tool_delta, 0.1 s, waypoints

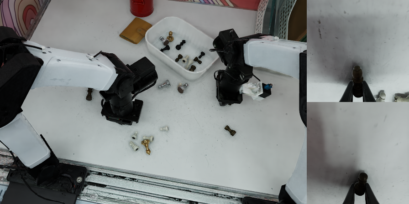R 218 704 401, 0 100 0, -11 0 -99, 15. L -79 703 328, 0 100 -1, 98 0 -22, 16. Camera 717, 0 87 49, 100 -1 0

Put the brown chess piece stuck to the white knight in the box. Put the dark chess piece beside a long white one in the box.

R500501457499501499485 L498499456500500500484
